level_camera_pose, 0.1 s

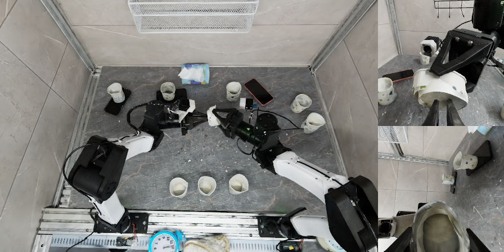R 89 647 336, -78 17 60, 20 98 -2, 57. L 45 652 331, 100 2 8, 8 -5 -100, 11. Camera 842, -2 91 42, 100 2 0
R522662334422517560520598498057 L511663333600502508508495400011

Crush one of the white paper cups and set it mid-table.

R523662334416516552519598500052 L505664332600502504504498400010
